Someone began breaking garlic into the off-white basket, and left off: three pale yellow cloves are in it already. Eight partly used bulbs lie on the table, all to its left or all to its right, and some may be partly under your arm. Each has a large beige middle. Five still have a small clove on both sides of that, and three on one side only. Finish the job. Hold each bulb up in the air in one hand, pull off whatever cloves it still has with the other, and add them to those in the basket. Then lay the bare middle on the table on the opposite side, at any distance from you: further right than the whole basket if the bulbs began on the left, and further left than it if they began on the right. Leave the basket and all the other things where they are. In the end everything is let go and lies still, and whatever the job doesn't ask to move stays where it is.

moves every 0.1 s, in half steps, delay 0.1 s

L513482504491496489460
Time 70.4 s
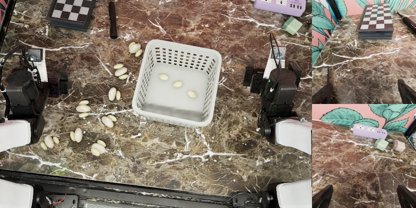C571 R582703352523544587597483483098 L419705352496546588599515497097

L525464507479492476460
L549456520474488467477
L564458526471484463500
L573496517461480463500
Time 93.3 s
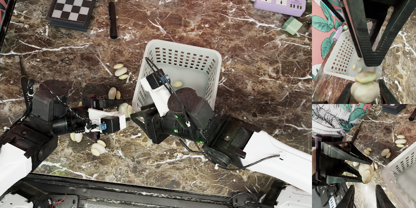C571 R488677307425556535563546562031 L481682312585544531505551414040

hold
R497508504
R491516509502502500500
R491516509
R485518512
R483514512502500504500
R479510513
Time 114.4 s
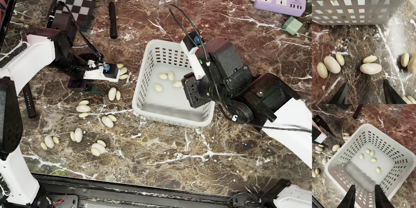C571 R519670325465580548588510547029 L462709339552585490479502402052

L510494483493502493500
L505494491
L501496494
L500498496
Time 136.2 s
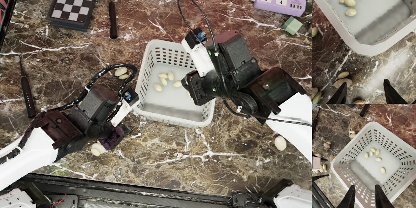C571 R519670325457581540583518552029 L475701309537588530567498426054

L436514504495494507500
L455510494
L468518490496498502500
L478522487496498502500
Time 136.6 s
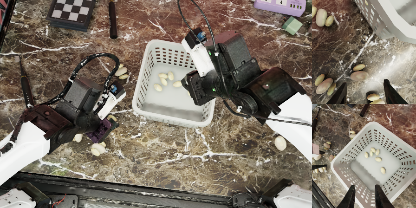C571 R519670325457581540583518552029 L466703312532590531571499429054

L482526488496496502500
L485524494498494502500
L484524498498492502500
L484524500500492502500
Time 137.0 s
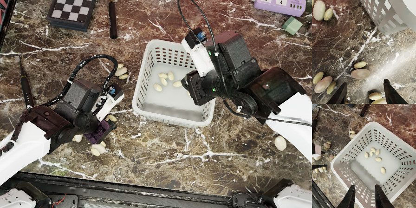C571 R519670325457581541583518552029 L465705312530591529571499430054

L482524500500490502500
L484522500500490502500
L488516498500492500500
L490510497500494500500
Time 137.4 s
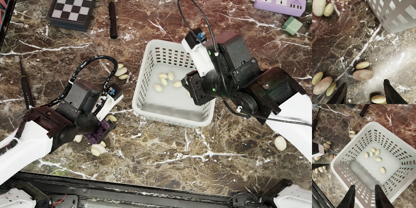C571 R519670325457581541583518552029 L464708312528591530572500431054

L489508495500494500500
L489508493498494500500
L489508493498494500500
L491506493
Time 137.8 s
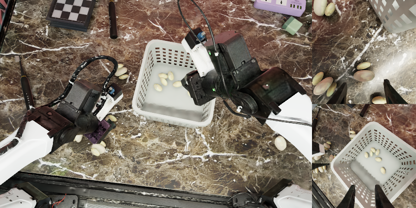C571 R519670325457581541583518552029 L464708313528591530573501432054

L493502495
hold
L500494500
L502494502
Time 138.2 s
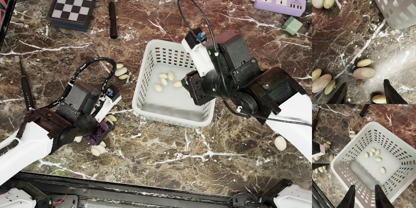C571 R519670325457581541583518552029 L462709312527592530574500433054

hold
hold
hold
L504514503
L507524507
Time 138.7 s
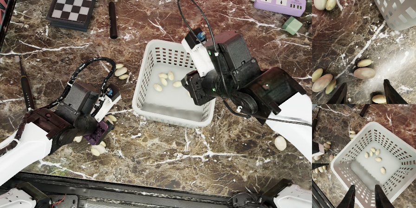C571 R519670325457581541583518552029 L463709312527591530574500433054

L507532509
L507534509
L507528509
L507524509
